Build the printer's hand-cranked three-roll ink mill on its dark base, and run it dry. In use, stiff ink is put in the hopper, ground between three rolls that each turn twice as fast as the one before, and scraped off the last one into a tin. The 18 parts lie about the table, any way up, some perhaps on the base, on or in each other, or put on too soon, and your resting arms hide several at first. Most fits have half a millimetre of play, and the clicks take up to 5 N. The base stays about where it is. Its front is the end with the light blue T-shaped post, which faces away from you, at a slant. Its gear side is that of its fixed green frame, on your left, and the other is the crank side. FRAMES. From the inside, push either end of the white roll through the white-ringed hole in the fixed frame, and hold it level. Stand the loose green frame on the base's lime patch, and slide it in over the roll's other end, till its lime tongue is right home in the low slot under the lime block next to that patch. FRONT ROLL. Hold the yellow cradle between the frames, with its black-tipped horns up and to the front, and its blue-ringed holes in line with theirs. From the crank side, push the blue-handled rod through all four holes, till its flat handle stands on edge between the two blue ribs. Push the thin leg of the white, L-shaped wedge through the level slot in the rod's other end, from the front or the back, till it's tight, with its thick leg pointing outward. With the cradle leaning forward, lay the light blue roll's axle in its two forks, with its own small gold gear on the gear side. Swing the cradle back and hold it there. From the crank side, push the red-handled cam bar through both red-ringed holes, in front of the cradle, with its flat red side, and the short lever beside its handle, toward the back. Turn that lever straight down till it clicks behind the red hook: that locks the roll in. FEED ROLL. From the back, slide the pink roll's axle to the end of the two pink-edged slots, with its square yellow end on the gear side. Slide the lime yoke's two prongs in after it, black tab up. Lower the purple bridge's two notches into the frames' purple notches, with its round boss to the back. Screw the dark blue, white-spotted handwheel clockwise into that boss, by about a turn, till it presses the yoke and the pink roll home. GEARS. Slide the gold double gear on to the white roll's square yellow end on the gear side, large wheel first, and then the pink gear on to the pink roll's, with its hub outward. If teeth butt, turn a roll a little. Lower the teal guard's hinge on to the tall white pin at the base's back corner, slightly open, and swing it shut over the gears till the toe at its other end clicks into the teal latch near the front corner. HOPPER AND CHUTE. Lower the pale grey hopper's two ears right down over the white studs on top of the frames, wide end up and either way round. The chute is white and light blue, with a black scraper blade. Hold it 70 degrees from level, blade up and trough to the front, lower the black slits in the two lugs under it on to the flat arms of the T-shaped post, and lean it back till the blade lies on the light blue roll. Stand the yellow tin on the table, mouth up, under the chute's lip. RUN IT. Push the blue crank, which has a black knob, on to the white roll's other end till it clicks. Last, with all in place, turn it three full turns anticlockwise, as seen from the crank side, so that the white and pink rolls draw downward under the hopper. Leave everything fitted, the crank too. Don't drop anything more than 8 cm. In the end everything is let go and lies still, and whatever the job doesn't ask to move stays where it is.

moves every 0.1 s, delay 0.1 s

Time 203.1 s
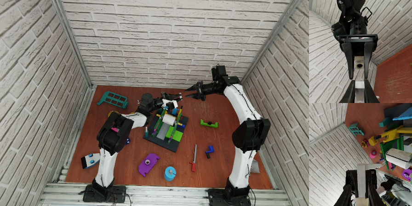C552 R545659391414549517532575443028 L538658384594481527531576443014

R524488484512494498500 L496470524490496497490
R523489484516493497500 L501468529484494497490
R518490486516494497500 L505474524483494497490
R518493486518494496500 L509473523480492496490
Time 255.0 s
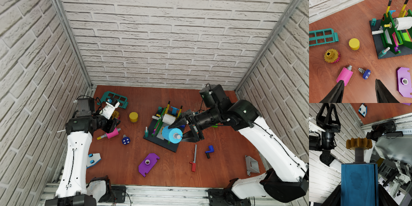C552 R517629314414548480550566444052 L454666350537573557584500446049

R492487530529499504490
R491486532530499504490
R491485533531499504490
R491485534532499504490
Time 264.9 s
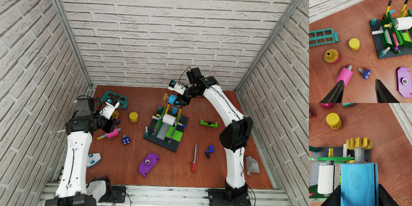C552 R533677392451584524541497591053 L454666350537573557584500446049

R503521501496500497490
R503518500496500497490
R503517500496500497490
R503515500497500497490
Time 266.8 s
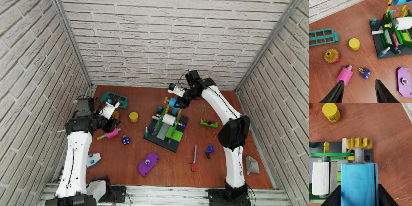C552 R535683391455587520541501591053 L454666350537573557584500446049

R498504502499500503490
R498509501496500504490
R498511500496500504490
R497514499494499505490
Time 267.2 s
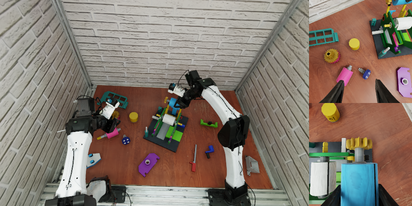C552 R535685392454587519541502591053 L454666350537573557584500446049

R495512497494499505490
R494511496494499505490
R494510495495499505490
R495508495495499505490
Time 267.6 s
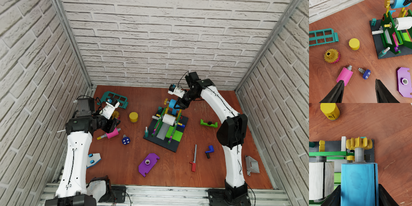C552 R535688392453587516541506591053 L454666350537573557584500446049

R496508495495499505490
R496509495495499505490
R496508495495500504490
R496507495496500503490
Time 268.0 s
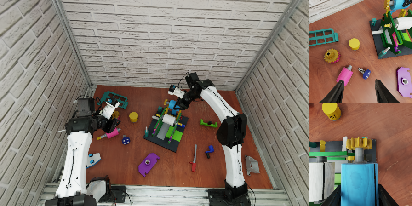C552 R535689392451586514541509591053 L454666350537573557584500446049

R496505496497500503490
R496504496497499503490
R496504496497499503490
R496503496497500503490
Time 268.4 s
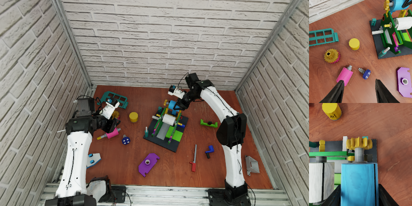C552 R535690392451586513541510591053 L454666350537573557584500446049

R497503496497500502490
R498502497
R498500499
hold
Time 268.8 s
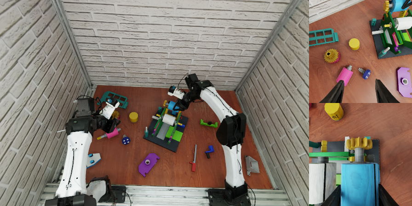C552 R534691391449585511540512591053 L454666350537573557584500446049

hold
hold
hold
hold
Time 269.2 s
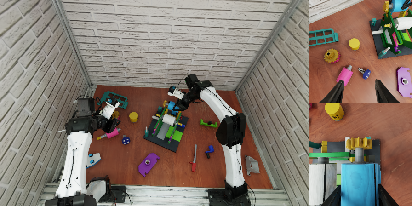C552 R534692391449585510540513591053 L454666350537573557584500446049

hold
hold
hold
hold
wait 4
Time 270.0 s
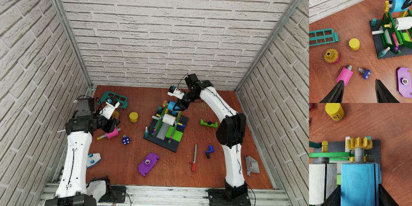C552 R534691391449585510540513591053 L454666350537573557584500446049

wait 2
R501502500499500501490
R501504500498500501490
R500507499497500502490
R500509498496500502490
R499510497495500503490
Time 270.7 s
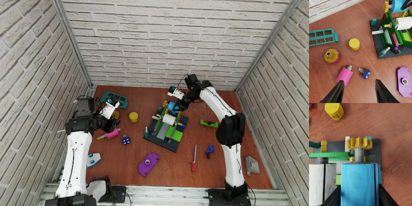C552 R534692391449585509540515590053 L454666350537573557584500446049

R499511497495500503490
R499512496494500503490
R499513496494500503490
R499510496495500503490
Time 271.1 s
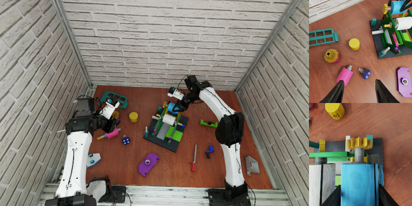C552 R533695390447585506540519590053 L454666350537573557584500446049

R499510496495500503490
R498511496495499503490
R498511495495499502490
R498513495495499502490
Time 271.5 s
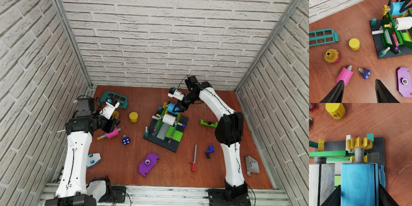C552 R534697390446584504540522589053 L454666350537573557584500446049

R497512495495499502490
R498508496496500503490
R497506496497499503490
R498504496498499502490
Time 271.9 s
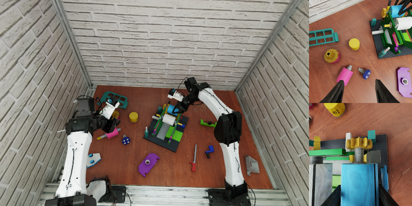C552 R534699390445584501540525588053 L454666350537573557584500446049

R498504496498499502490
R498504497498499502490
R498504496498500502490
R498504497
R498503497
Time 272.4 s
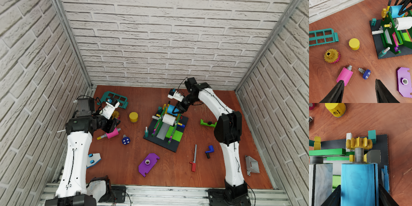C552 R533700390444583500540526588053 L454666350537573557584500446049

hold
hold
hold
hold
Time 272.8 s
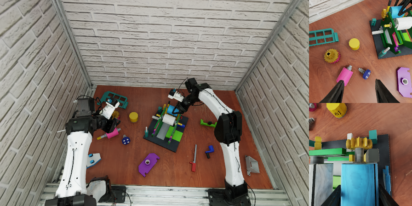C552 R533700389443582500539528588053 L454666350537573557584500446049

hold
hold
R501501500500500498520
R501501500500500498520
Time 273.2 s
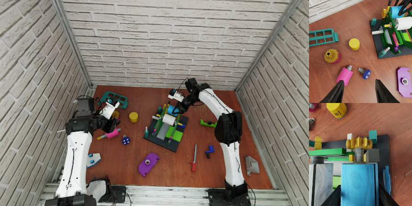C552 R533700389443582500539528588055 L454666350537573557584500446049

R509489500500500498514
R517477500
R521461500
R522450499501501499500
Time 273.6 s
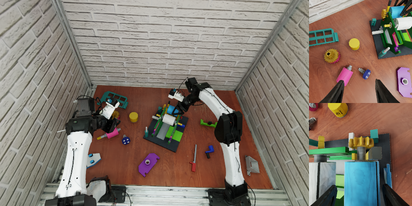C552 R534697389443582499539528588071 L454666350537573557584500446049

R518446493501504499461
R513449484499506498461
R509449473496512497479
R508437469497517497500
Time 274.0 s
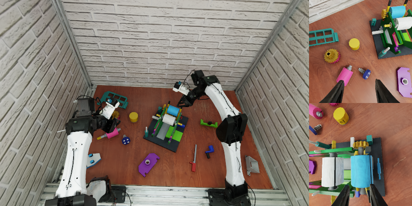C552 R539684389443582503543526586033 L454666350537573557584500446049

R507442466495520496500
R507458464491522495500
R510484466486524494500
R513501468483525492500
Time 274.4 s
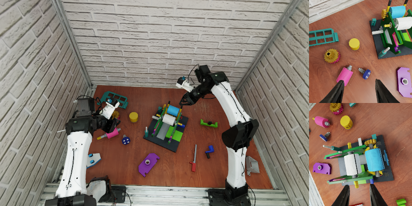C552 R539669380446584509558529577033 L454666350537573557584500446049

R514505471484525492500
R513501474487525492500
R513500474489524492500
R514500474490524492500
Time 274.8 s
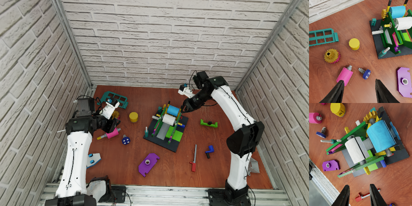C552 R542674369456590502575536555033 L454666350537573557584500446049

R515504474490524491500
R516507474490524491500
R517510473490524490500
R518512472491524489500
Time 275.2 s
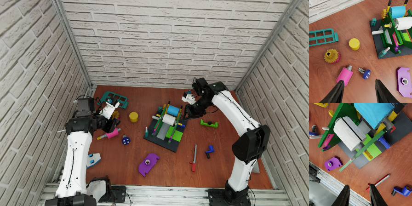C552 R545679359464593497588535532033 L454666350537573557584500446049

R519514472492524489500
R519516472492523489500
R515509482496518491500
R515511483496516491500
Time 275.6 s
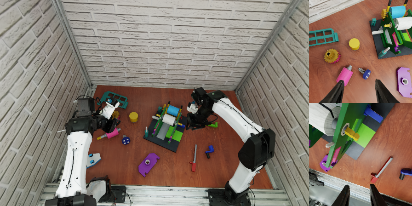C552 R550686349473596490596527508033 L454666350537573557584500446049

R516514482496515491500
R517515480496514491500
R518517479495512490500
R518519480496511490500
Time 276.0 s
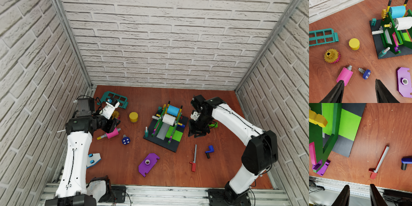C552 R554693342480597486598519493033 L454666350537573557584500446049

R519523478495510490500
R515515484497508492500
R514515486498506493500
R513515486499506493500
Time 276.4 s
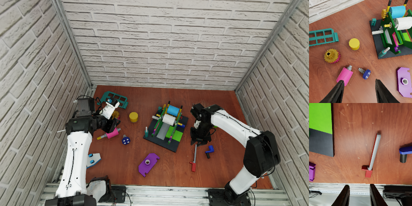C552 R558702334486597479598510483033 L454666350537573557584500446049

R515518483498505493500
R513516485498505493500
R509508493500503495500
R506506497502502497500
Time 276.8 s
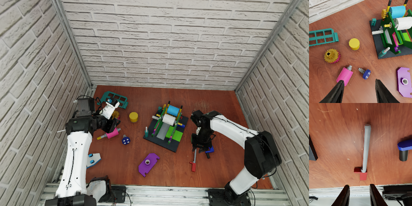C552 R561710328490596474597504478033 L454666350537573557584500446049

R504506499502501497500
R505507497502501497500
R504505498502500497500
R504505498
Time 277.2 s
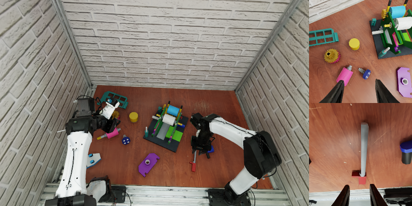C552 R562713326491596474597503476033 L454666350537573557584500446049

R504504499
R505504499
R505504499
R505501499
